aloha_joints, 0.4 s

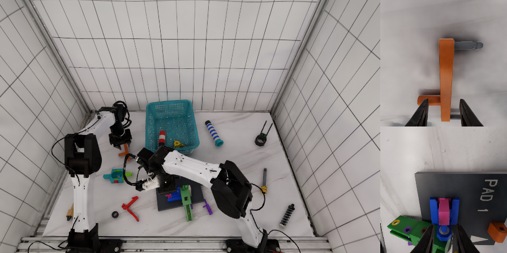R joints 59 117 99 -71 0 -43, 206 32 96, 0 0 -100, 98 21 0, 28. L joints -4 136 116 -70 -1 -25, 458 279 41, -1 0 -100, 36 -93 -1, 37. Camera -123 -60 886, 65 0 -76, 0 -100 0
[-0.064, 2.369, 2.033, -1.230, -0.009, -0.432, 0.39, 1.022, 2.048, 1.723, -1.234, 0.000, -0.756, 0.29]

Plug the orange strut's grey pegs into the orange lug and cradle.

[-0.064, 2.367, 1.987, -1.149, -0.011, -0.432, 0.40, 1.022, 2.048, 1.723, -1.234, 0.000, -0.756, 0.30]
